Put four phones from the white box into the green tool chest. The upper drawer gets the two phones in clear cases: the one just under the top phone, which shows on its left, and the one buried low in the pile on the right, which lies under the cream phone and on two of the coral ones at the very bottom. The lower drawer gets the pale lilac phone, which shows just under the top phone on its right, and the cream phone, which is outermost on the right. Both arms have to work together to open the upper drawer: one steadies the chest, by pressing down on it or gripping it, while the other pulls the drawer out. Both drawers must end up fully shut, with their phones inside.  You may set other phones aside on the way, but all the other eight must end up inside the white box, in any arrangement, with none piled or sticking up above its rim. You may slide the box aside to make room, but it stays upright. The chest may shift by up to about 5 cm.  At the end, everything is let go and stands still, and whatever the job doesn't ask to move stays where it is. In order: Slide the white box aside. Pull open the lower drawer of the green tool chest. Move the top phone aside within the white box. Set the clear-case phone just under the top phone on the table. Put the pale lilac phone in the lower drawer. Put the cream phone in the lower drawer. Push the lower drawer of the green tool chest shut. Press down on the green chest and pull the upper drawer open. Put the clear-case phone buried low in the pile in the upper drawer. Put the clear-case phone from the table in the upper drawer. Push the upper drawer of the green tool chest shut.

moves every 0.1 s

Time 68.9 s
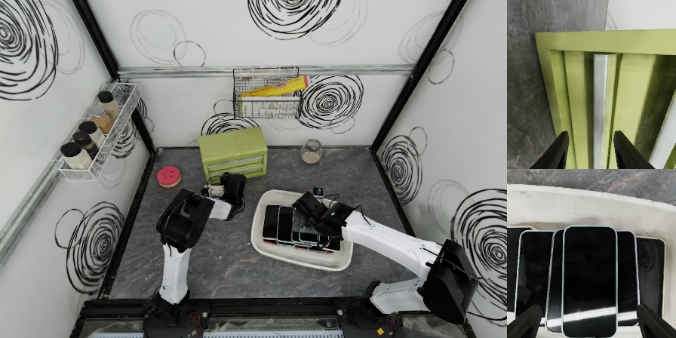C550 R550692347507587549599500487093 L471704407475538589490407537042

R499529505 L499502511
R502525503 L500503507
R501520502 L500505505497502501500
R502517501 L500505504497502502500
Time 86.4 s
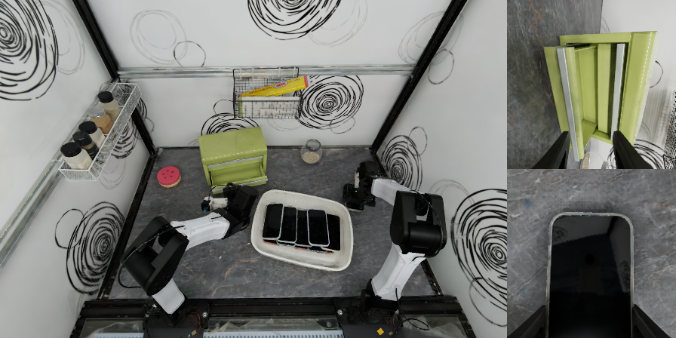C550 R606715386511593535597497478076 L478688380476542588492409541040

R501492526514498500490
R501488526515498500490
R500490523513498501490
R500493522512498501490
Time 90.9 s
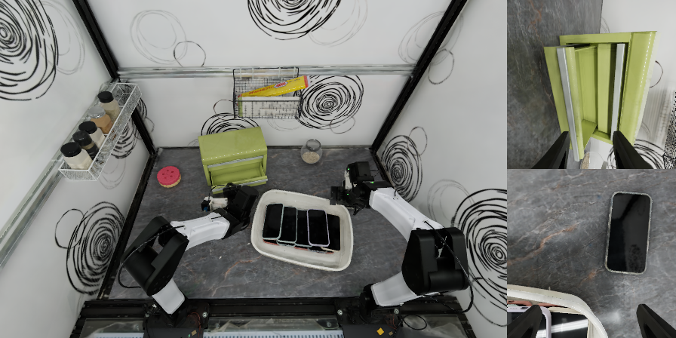C550 R585694372505589545599500488093 L478688380476542588492409541040

R479490475503502499500
R480491475503503499500
R480493473503503499500
R474494467502502499500
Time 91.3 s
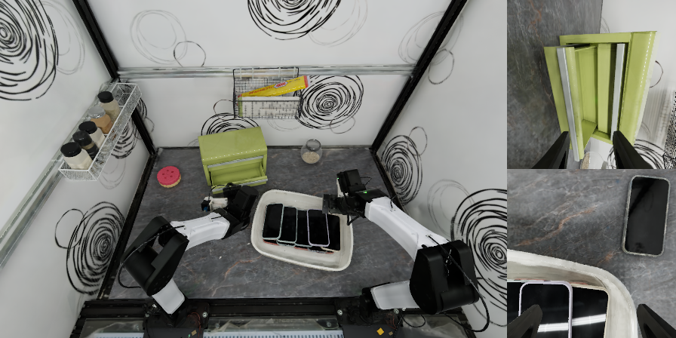C550 R576694363504589546600500491093 L478688380476542588492409541040

R481492474503503499500
R483494475503504499500
R484498474503505499500
R481500472502504499500
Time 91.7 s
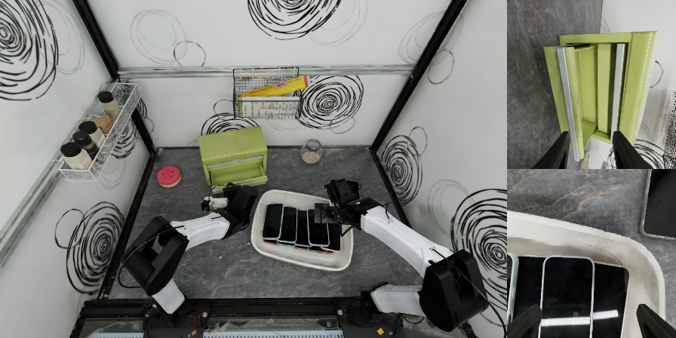C550 R568695355503589546600500494093 L478688380476542588492409541040

R484499476503504499500
R493496486503506499500
R496497488503506499500
R497496490504506499500
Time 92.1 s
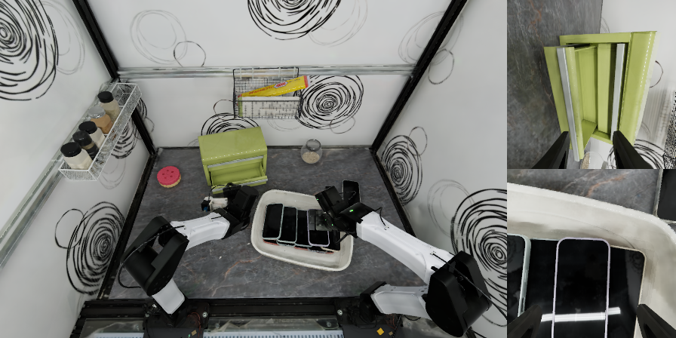C550 R563696350503589545600500493093 L478688380476542588492409541040

R495498489504505499500
R497497490504504500500
R499496492504504500500
R499495493504504500500
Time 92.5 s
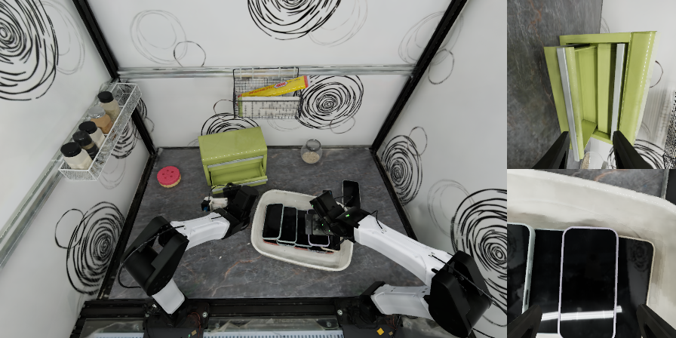C550 R560698347503589545600500493093 L478688380476542588492409541040

R498495494504504499500
R498495493504504499500
R500496494503504499500
R503496496503504499500
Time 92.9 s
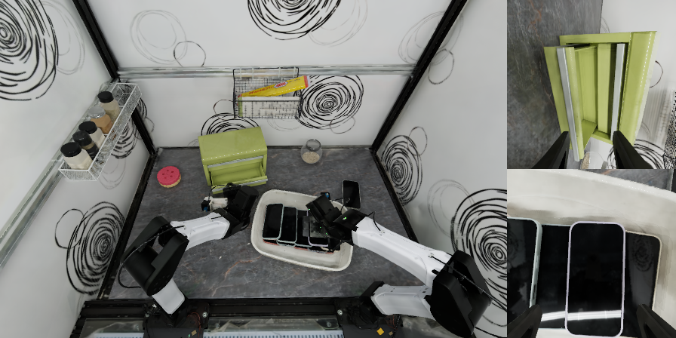C550 R558698345503589546600501492093 L478688380476542588492409541040

R505495498503504499500
R505495498503503499500
R505495498503503498500
R505495498503502498500
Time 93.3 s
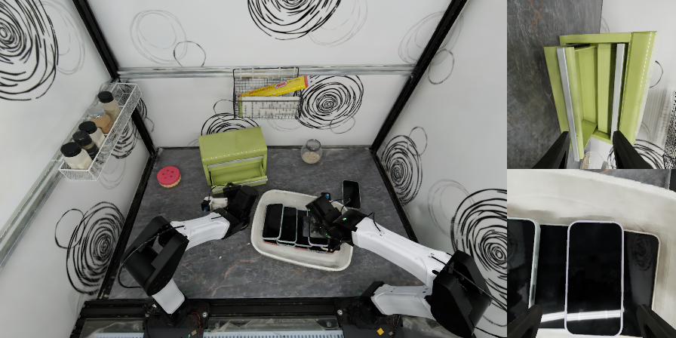C550 R558698345504589546600500491093 L478688380476542588492409541040

R504495499503502499500
R503496500
R501498500
hold
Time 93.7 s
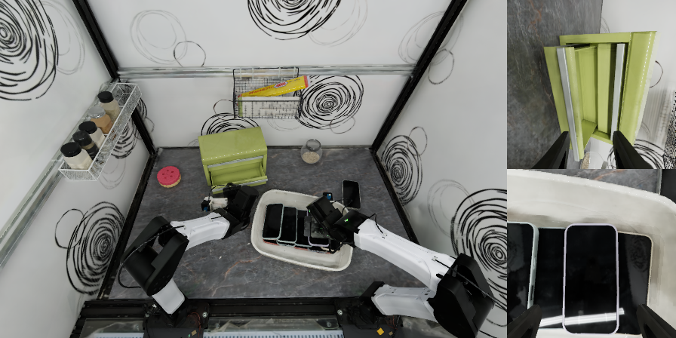C550 R559696345505587548599500489093 L478688380476542588492409541040

hold
hold
hold
R500509503
R500517506
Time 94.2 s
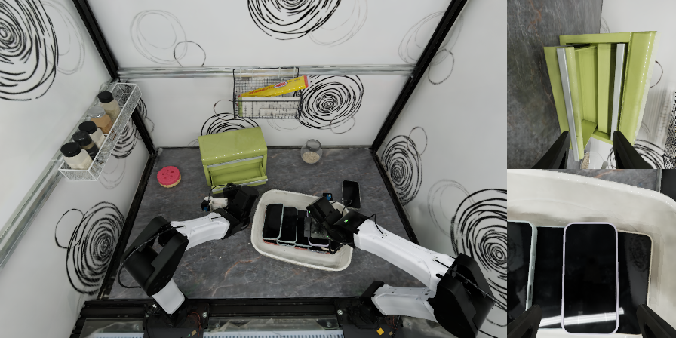C550 R560698345506588548599499489093 L478688380476542588492409541040

R500516507
R497516509
R497514511
R497515511
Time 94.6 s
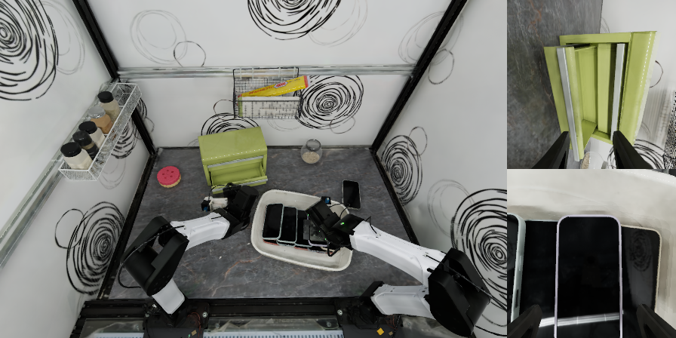C550 R560703345507588547599498489093 L478688380476542588492409541040

R498512509
R496509509
R496508508
R497510507
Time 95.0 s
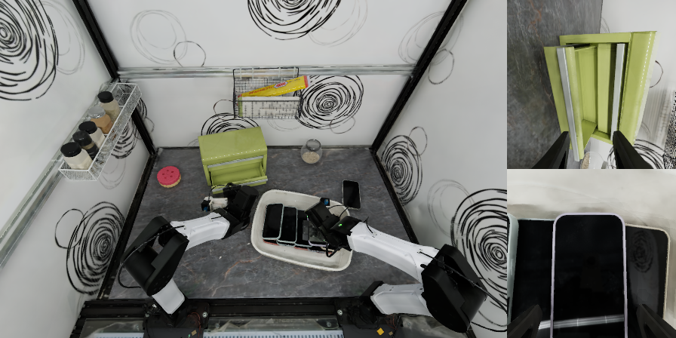C550 R560706346506588548599499489093 L478688380476542588492409541040

R498511506
R497511506
R497508506
R497505506
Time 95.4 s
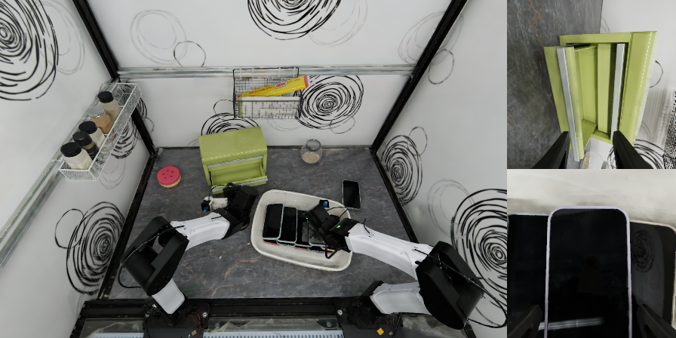C550 R560709346507588548599499489093 L478688380476542588492409541040

R497503506
R497502506
R498502505
R498502504
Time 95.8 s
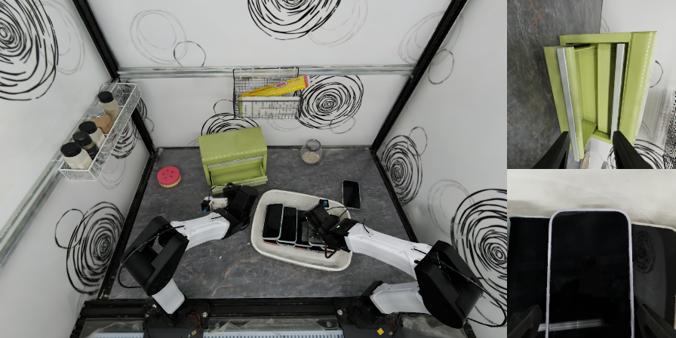C550 R560709346506587548599499489093 L478688380476542588492409541040

R498502503
R498501502
R498501501
hold
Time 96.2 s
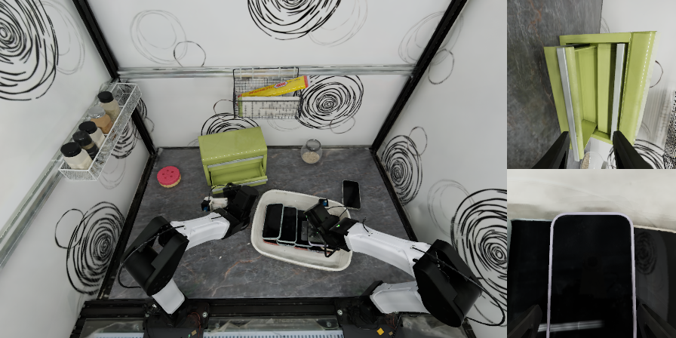C550 R559709347505587549599500490093 L478688380476542588492409541040

hold
hold
R500501499499499500463
R500501499499499500463
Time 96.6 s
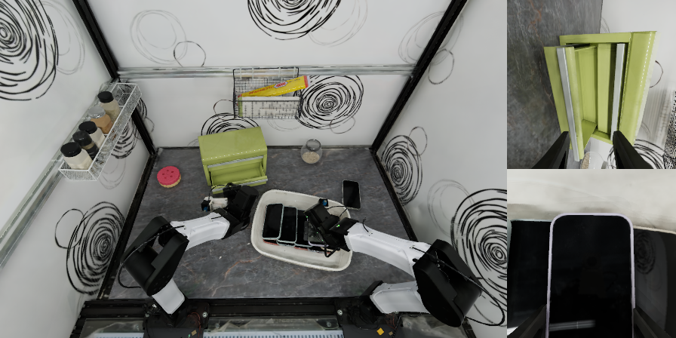C550 R559709347505587549599500490076 L478688380476542588492409541040

R500501499499500500480
R500500499499500500482
R500500499500500500482
R500500499500500500482
R500486499 L501494496500504499500
R500472499 L501488492500508499500
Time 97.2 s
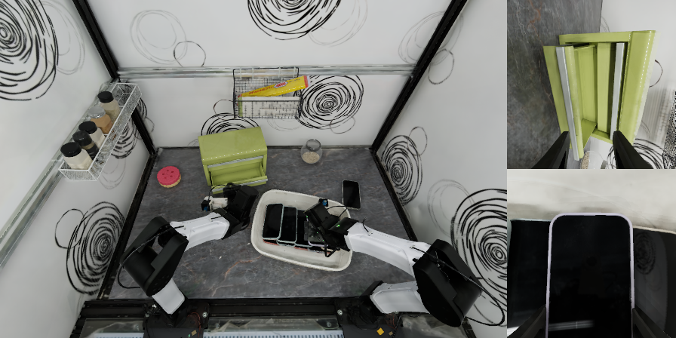C550 R559709347505588548600499490075 L478687380477542588492409541040

R497457499499498500490 L501482487501513499500
R494446501501497502490 L501482484500516501500
R492445504503497502490 L502487486500516502500
R483455508503491503490 L502486486499518502500
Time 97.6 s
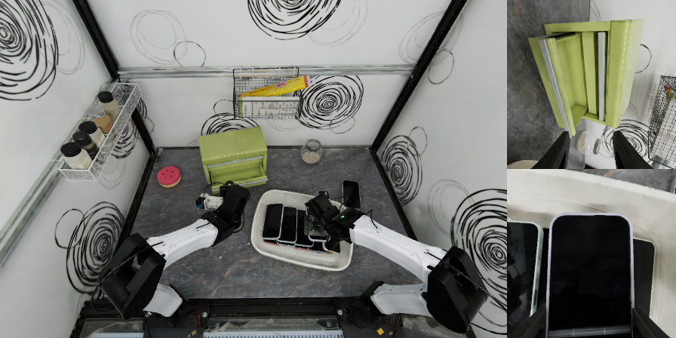C550 R557697347502589546600501493075 L479678375491539592495408539040

R473467512501485504490 L502486484499520502500
R475477512501486503490 L502490487499517502500
R469480516501483505490 L503490485499519502500
R464480519501481506490 L504492483497521504500
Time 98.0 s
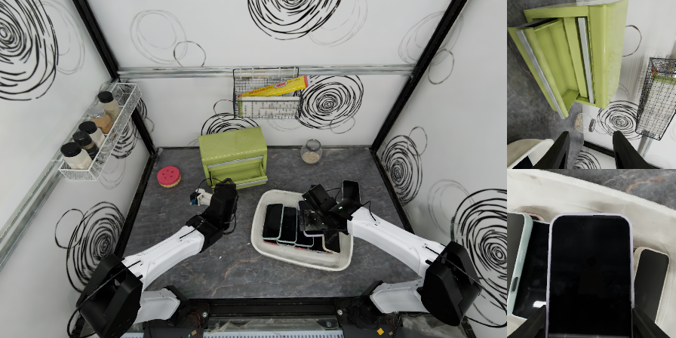C550 R550693349493591541600504508075 L479670372506536593500407536040

R468479518502484506490 L503498484497517504500
R464476521503482507490 L504493483498519503507
R462476522503480508490 L506494481497521504507
R467477520503484507490 L504499484496517504500
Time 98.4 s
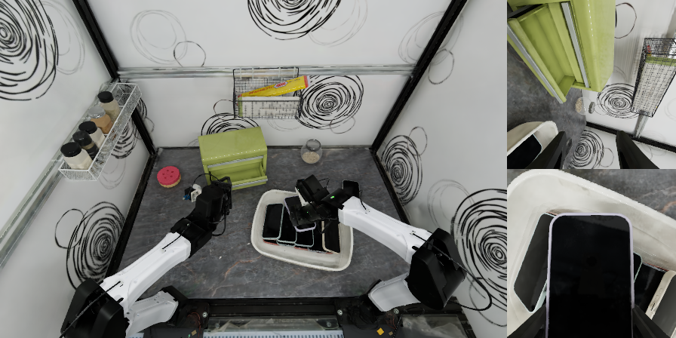C550 R540691353482592536596509525075 L478663367521534592506406534046

R465477522503483508490 L505495482497519503500
R462476521503481509490 L507491482497521503500
R467477519503484508490 L506492486498517502500
R464476520503482509490 L508487486499517501506
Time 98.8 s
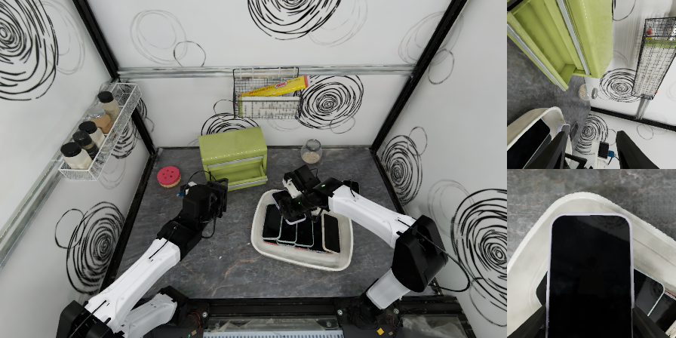C550 R531689358472591530591515539075 L478659363534536587513407533047

R462475519502480509490 L509487487500517501506
R468477517502483508490 L506490490500513501500
R465476518502481509490 L505492493500509500500
R463476516501479509490 L506496496500506500500
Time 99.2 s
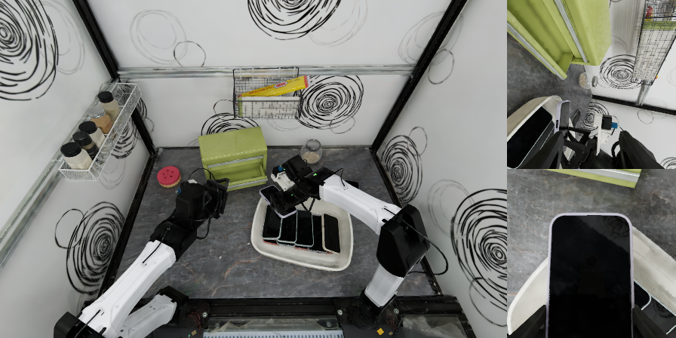C550 R521686363463590522582521553075 L479657360542536583516407532051

R468477514502483508490 L504498499499504500500
R465477514501481509490 L502497500
R464477512500479509490 L502496501
R468478511500483509490 L501497501
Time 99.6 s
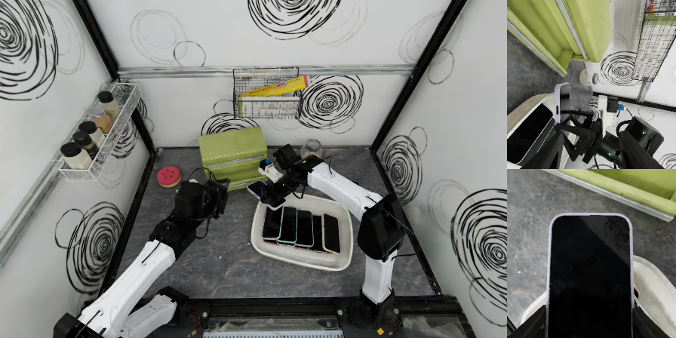C550 R511684369455588513570526566075 L480656359544536582517407532051

R468478510500482509490
R472479505499483508490
R470477507499483508490
R477481503500487507490
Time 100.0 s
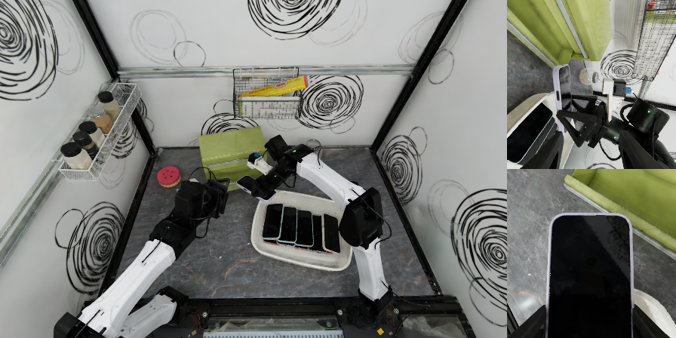C550 R503681373449586506559530575075 L480657359545536581517407532051

R483482493499489506490
R485482487499491505490
R484480487500493505490
R483480490501494505490
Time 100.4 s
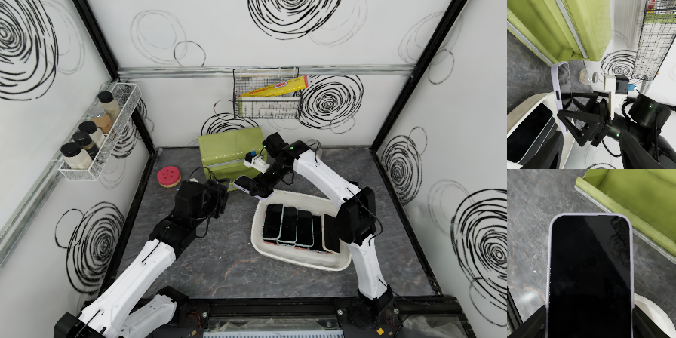C550 R501680373448585501555532577075 L480656360545536582517407532051

R482482489501494505490
R482483489501494505490
R482483489500494505490
R483483490500495505490
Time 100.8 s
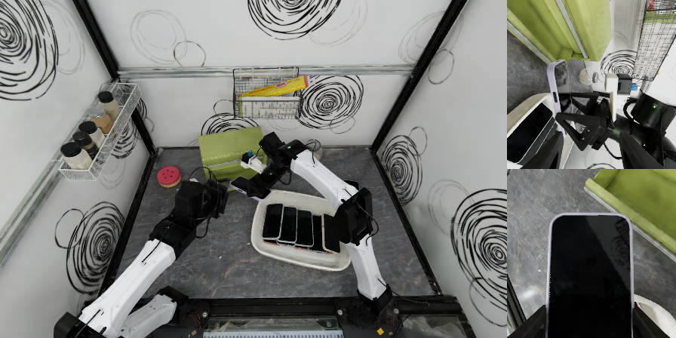C550 R498678371448585499552533579075 L480656360545536582517407532051

R485483491501495506490
R488485492501496505490
R490486493501496505490
R491486493501497505490
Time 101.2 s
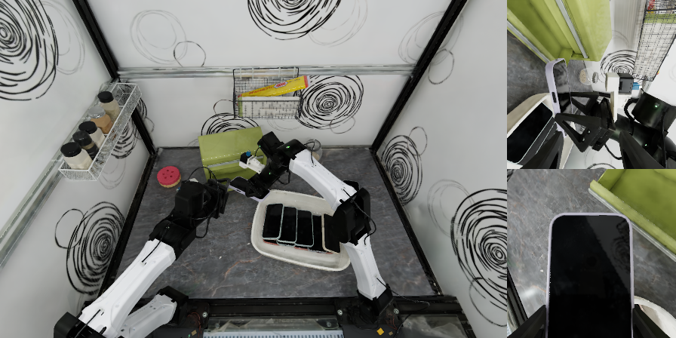C550 R498678370447585498551533579075 L480656360545536582517407532051

R490485494501497505490
R490486494501497505490
R491486495502497504490
R493489497502498504490
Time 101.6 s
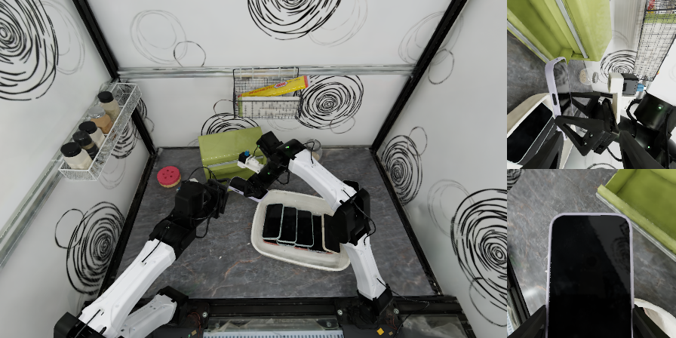C550 R496676369445584497548535580075 L480656360545536582517407532051

R497492499
R500495500
R501495501
R501496502
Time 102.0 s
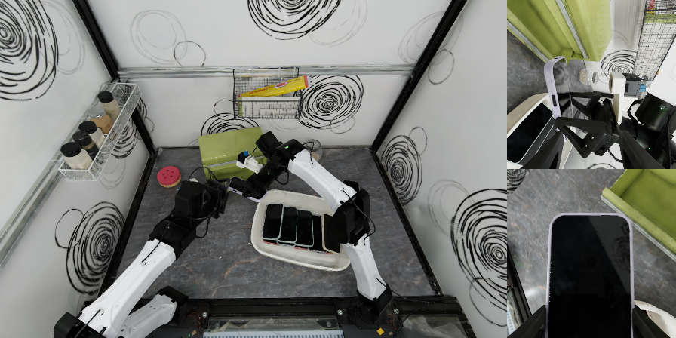C550 R495676369444583497547535581075 L480656360545536582517407532051

R501496501
R501496501
R502496500
R501495500
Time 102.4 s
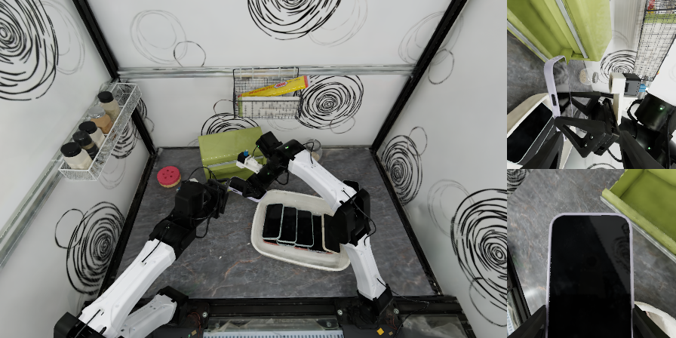C550 R495676369444583497547535581075 L480656360545536582517407532051

R501496500
R501498501
hold
hold
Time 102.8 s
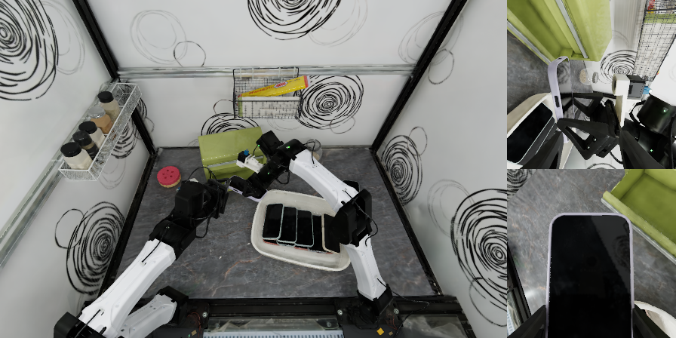C550 R495674369443582498547535581075 L480656360545536582517407532051

hold
L503511503
L505522506
L508535511
L510543511
L510536511
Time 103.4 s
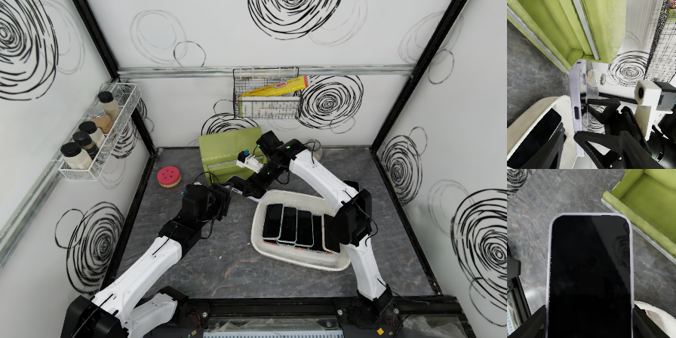C550 R495674369443582498547535581075 L481668363544540580519408535051

L510522513504499498500
L511511514505499498500
L511508514504500498500
L509507510503500498500
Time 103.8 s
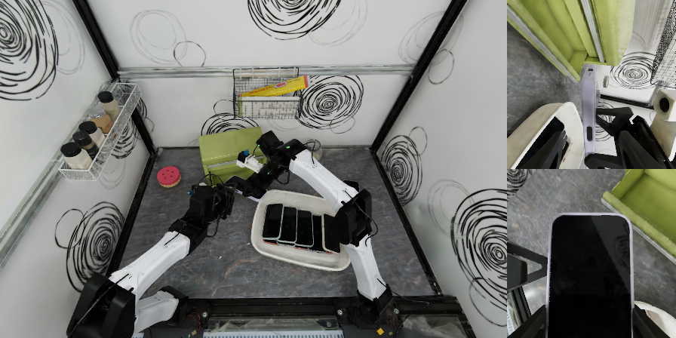C550 R495674369443582498547535581075 L484673367544539581518408534051

L508505508502500498500
L507503507
L507504506
L508503507
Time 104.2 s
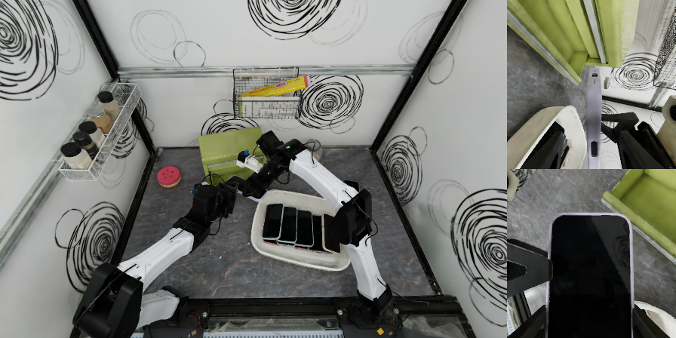C550 R495674369443582498547535581075 L485675370544538581518408534051

L508501507
L508499507
L507496505503500498500
L506494503503500498500
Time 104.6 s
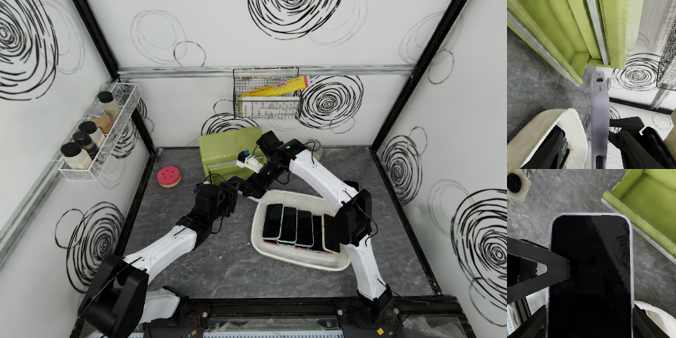C550 R495675369443582498547535581075 L486676371544538581518408534051

L505494502503500498500
L505495501
L504496501
L504497500
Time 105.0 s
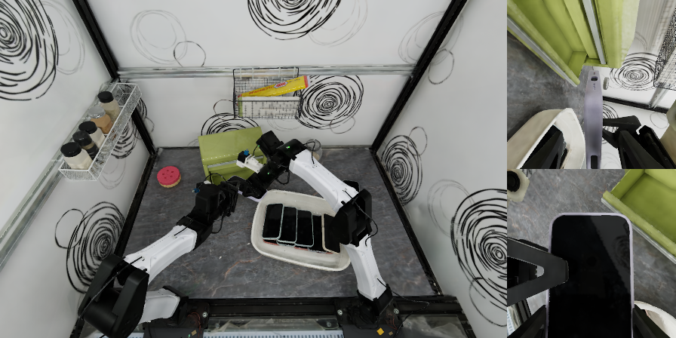C550 R495675369443582498547535581075 L486675372545537581518407532051

L503498501
L502499500
hold
hold
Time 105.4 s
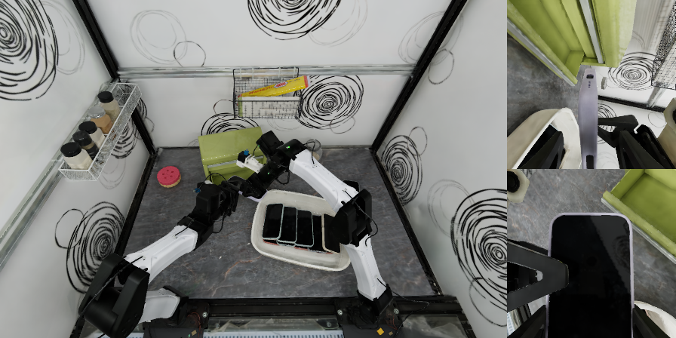C550 R495675369443582498547535581075 L487675372545536582517407531051

hold
hold
hold
L500501499499500501460
L500501500499500501460
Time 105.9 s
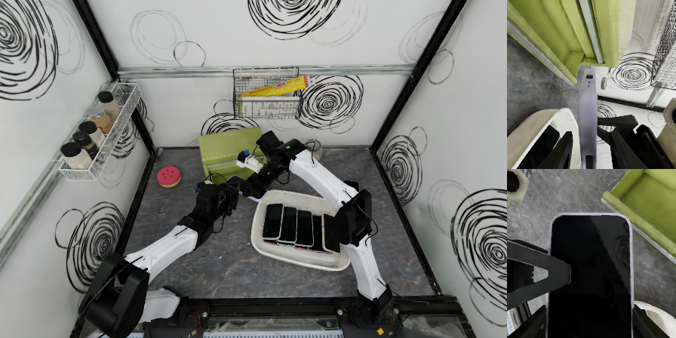C550 R495675369443582498547535581075 L487675372545536582517407532024

L500501500499500501467
L500500500500500500487
L500500500500500500490
L500500500500500500490
L500500500500500500490
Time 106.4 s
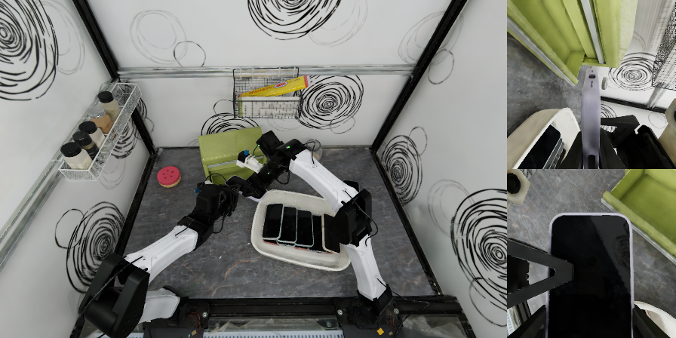C550 R495674369443582498547535581075 L487675372545536582517407532012

R500500500500500499519
R500500500500500499519
R500500500500500499516
L501494501
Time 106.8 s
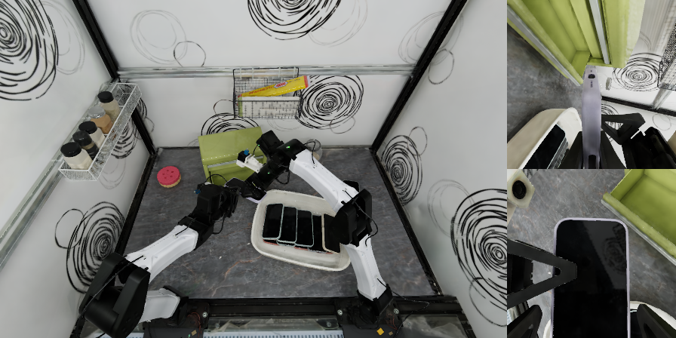C550 R495674369443582498547535581093 L487677371544539581518408535011

L501492502503500499490
R501503500 L501492502503500499490
R512493499 L501492502503500499490
R522483498498501498500 L501492502503500499490
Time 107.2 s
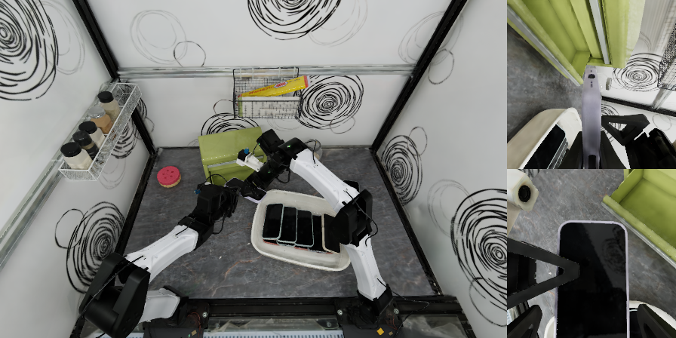C550 R495672369443582499547534582093 L487677371544539581518408535011

R520484497 L501492502503500499490
R530487494499505498500 L501493501503500499490
R538491488500508497500 L501493501
R545490483501510497500 L500495501
